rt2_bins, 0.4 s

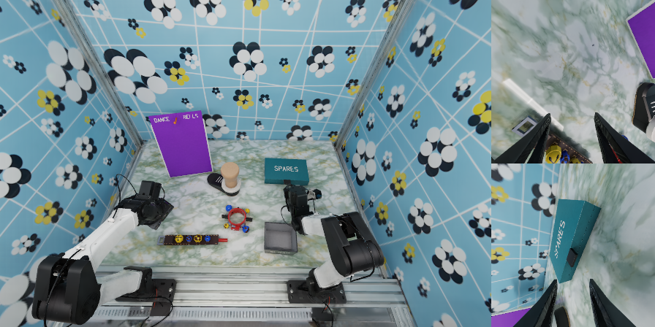R 387 -252 73, 87 -3 -49, -48 -26 -84, 44. L 261 288 79, 37 2 -93, 78 -56 30, 62. Camera -110 -53 880, 63 1 -78, 1 -100 0

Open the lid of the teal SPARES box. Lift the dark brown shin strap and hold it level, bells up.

0 135 130 124 159 129 111 135 106 125 129 99 163 159 85
